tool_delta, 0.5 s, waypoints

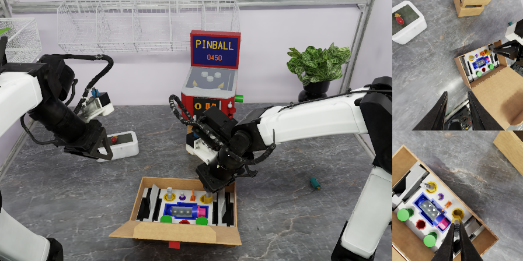R 29 590 587, -30 90 30, 77 4 64, 11. L -216 484 583, 42 88 23, 84 -29 -45, 34. Camera 678, 0 58 81, 100 0 0

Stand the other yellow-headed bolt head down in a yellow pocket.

R505503500496504499489 L488480510521472512503
